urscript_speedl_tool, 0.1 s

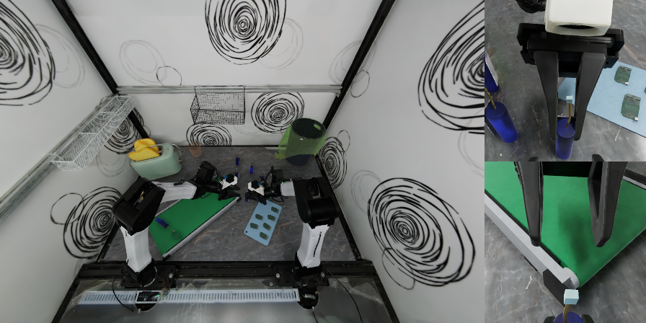R 31 745 392, -92 39 4, 3 -3 100, 19. L -24 705 393, 92 39 0, 1 -2 -100, 35. Camera 801, 0 77 64, 100 0 0

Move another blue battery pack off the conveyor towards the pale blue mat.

speedl(in_tool([0.001, 0.003, -0.002, 0.00, 0.00, 0.00]), a=5) # right
rq_move(255) # right
speedl(in_tool([0.000, 0.000, 0.000, 0.00, 0.00, 0.00]), a=5) # left
rq_move(156) # left
